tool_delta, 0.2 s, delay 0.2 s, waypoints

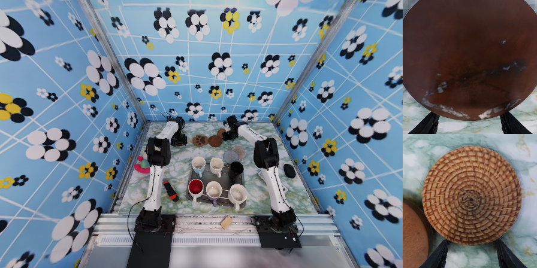R 204 784 603, -12 93 35, 95 0 32, 57. L -168 785 536, 0 100 -1, 99 0 13, 73. Camera 798, 0 77 64, 100 1 0

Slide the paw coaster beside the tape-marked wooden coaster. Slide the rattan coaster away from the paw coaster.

R514499442502517496518 L508540432491528527499
